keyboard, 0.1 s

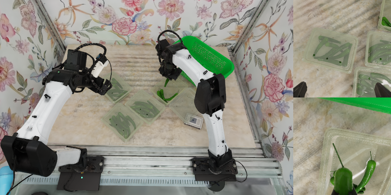R 132 775 582, 11 97 20, 81 3 -59, 11. L -193 656 468, 33 80 51, 83 1 -56, 90. Camera 885, 1 86 51, 100 -1 0

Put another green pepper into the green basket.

R> d7 r11 w5 i1 x1
